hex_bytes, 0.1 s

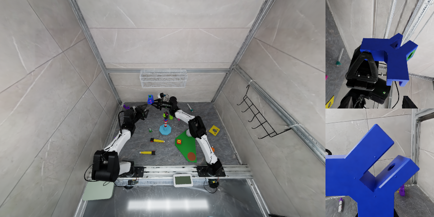R -90 649 616, -99 -11 10, 9 11 99, 28. L -128 615 525, 55 10 83, -10 -98 18, 56. Camera 910, 0 76 65, 100 0 0

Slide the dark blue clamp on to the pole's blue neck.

7E680380B8037FA80FFFF82380E80E8047F27EB6AB
